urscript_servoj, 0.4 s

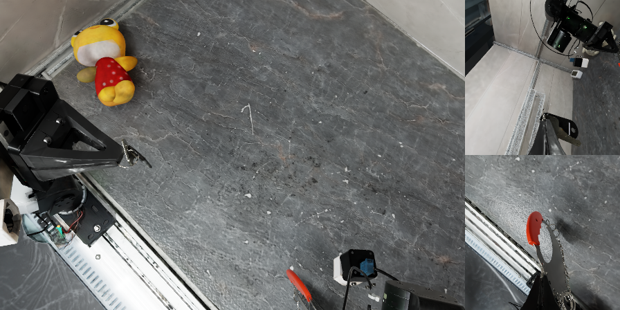R joints 34 72 74 -82 -11 -6, 168 -155 210, 3 26 -97, 65 -74 -17, 1. L joints -16 24 51 -23 43 68, 128 148 407, 50 -86 4, -29 -21 -93, 2. Camera 145 -2 750, 19 18 -97, 70 -71 0
servoj([0.5897, 1.2600, 1.2989, -1.4384, -0.1887, -0.0976]) # right
rq_move(252) # right
servoj([-0.2868, 0.4145, 0.8866, -0.4063, 0.7557, 1.1791]) # left
rq_move(250) # left

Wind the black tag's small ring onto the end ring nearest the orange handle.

servoj([0.5245, 1.4595, 1.3348, -1.3664, -0.1523, 0.0300]) # right
rq_move(255) # right
rq_move(255) # left
